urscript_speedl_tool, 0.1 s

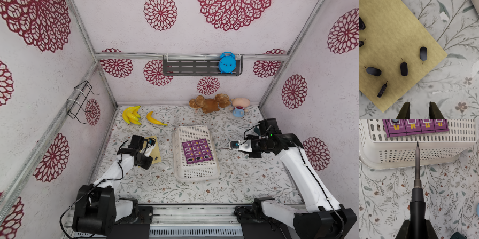R 310 677 382, -33 87 37, 3 -38 92, 15. L -173 821 375, 19 94 30, 89 -4 -45, 22. Camera 886, 0 77 64, 100 -1 0

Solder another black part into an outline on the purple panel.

speedl(in_tool([-0.004, -0.003, -0.006, -0.04, -0.02, 0.02]), a=5) # right
rq_move(255) # right
speedl(in_tool([-0.006, -0.006, 0.074, 0.03, -0.05, -0.07]), a=5) # left
rq_move(193) # left
